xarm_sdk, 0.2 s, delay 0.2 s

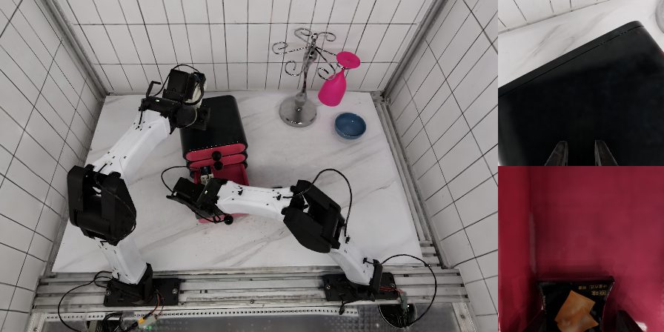R 247 117 32, 38 7 -92, 18 -98 0, 52. L 469 148 201, 60 -20 -78, -31 -95 0, 23. Camera -109 22 884, 50 -2 -86, -3 -100 1
right.set_servo_cartesian([247.2, 117.3, 32.0, 179.8, -22.4, 10.5])
right.set_gripper_position(477)
left.set_servo_cartesian([469.1, 148.1, 200.6, 179.9, -39.0, -18.0])
left.set_gripper_position(209)

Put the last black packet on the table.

right.set_servo_cartesian([247.6, 114.6, 30.9, 179.4, -22.1, 10.5])
right.set_gripper_position(436)
left.set_servo_cartesian([463.8, 149.4, 177.0, 180.2, -35.1, -18.3])
left.set_gripper_position(199)
